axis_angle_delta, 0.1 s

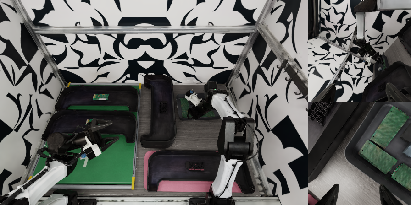R 440 -268 99, 24 31 -92, 60 -79 -11, 62. L 227 112 296, 23 -96 13, -41 -22 -89, 72. Camera -104 -43 911, 61 -1 -79, -1 -100 1

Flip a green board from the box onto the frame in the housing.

right position: 5.2 0.4 -0.1; rotation: -0.16 -0.04 -0.99 16.2; gripper: 6.2
left position: 0.0 0.0 0.0; gripper: 7.2
